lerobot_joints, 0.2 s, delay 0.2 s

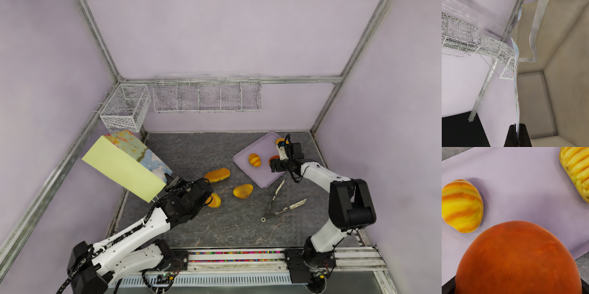R joints 7 97 60 -16 -2 -3, 427 -250 95, 59 10 -80, 17 -99 0, 87. L joints -50 57 45 -42 -85 100, 247 273 285, 79 61 -8, -57 69 -43, 3. Camera -114 68 900, 64 -1 -77, -2 -100 0
{"right_j1.pos": 6.6, "right_j2.pos": 96.9, "right_j3.pos": 60.0, "right_j4.pos": -16.0, "right_j5.pos": -1.6, "right_j6.pos": -3.1, "right_grip.pos": 89, "left_j1.pos": -49.6, "left_j2.pos": 57.1, "left_j3.pos": 45.1, "left_j4.pos": -41.8, "left_j5.pos": -85.4, "left_j6.pos": 99.9, "left_grip.pos": 3}

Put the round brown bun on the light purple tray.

{"right_j1.pos": 6.5, "right_j2.pos": 102.7, "right_j3.pos": 62.0, "right_j4.pos": -12.3, "right_j5.pos": -1.9, "right_j6.pos": -3.0, "right_grip.pos": 85, "left_j1.pos": -48.6, "left_j2.pos": 56.5, "left_j3.pos": 47.3, "left_j4.pos": -44.5, "left_j5.pos": -81.9, "left_j6.pos": 95.0, "left_grip.pos": 0}
